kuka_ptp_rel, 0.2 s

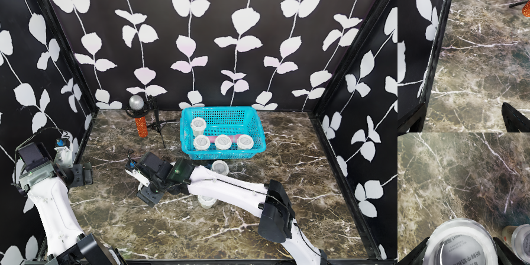R joints 68 130 123 -49 3 2, 235 221 144, 27 49 -83, 89 -46 2, 72. L joints 39 69 62 -52 16 24, 258 455 190, 56 10 -82, 18 -98 0, 93. Camera -124 67 879, 64 -2 -77, 0 -100 2

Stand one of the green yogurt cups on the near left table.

R: PTP_REL {A1 0.47, A2 4.98, A3 4.85, A4 0.01, A5 -0.80, A6 -0.82}
R: GRIP(67.7)
L: GRIP(93.7)
